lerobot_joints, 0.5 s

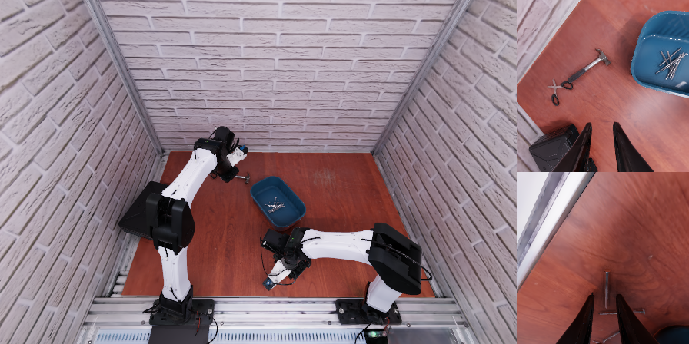R joints 62 99 57 -46 0 -71, 135 -47 22, 1 2 -100, 73 68 2, 28. L joints -16 114 109 -65 -1 28, 447 178 179, 34 -9 -94, -67 -73 -17, 28. Camera -115 71 882, 64 -1 -77, -1 -100 1
{"right_j1.pos": 62.4, "right_j2.pos": 99.4, "right_j3.pos": 56.9, "right_j4.pos": -45.6, "right_j5.pos": 0.1, "right_j6.pos": -70.8, "right_grip.pos": 31, "left_j1.pos": -16.0, "left_j2.pos": 113.7, "left_j3.pos": 109.1, "left_j4.pos": -64.6, "left_j5.pos": -0.6, "left_j6.pos": 28.1, "left_grip.pos": 31}

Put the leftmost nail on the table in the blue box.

{"right_j1.pos": 61.9, "right_j2.pos": 103.7, "right_j3.pos": 58.0, "right_j4.pos": -44.9, "right_j5.pos": 0.3, "right_j6.pos": -70.3, "right_grip.pos": 31, "left_j1.pos": -16.0, "left_j2.pos": 113.7, "left_j3.pos": 109.0, "left_j4.pos": -64.5, "left_j5.pos": -0.6, "left_j6.pos": 28.1, "left_grip.pos": 32}
